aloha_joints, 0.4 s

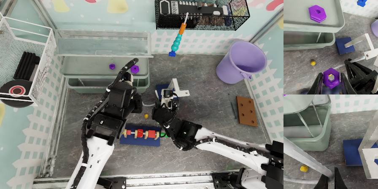R joints 56 110 70 1 38 38, 365 48 120, 85 16 -49, 10 -98 -15, 9. L joints -19 75 63 -32 9 -20, 352 160 213, 63 -38 -68, -17 -92 35, 26. Camera 127 179 750, 40 -8 -91, -4 -100 7
[-0.335, 1.307, 1.108, -0.561, 0.157, -0.345, 0.28, 0.976, 1.926, 1.214, 0.017, 0.662, 0.658, 0.09]

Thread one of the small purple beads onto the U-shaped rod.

[-0.352, 1.359, 1.148, -0.568, 0.113, -0.321, 0.00, 0.976, 1.926, 1.214, 0.017, 0.662, 0.658, 0.00]
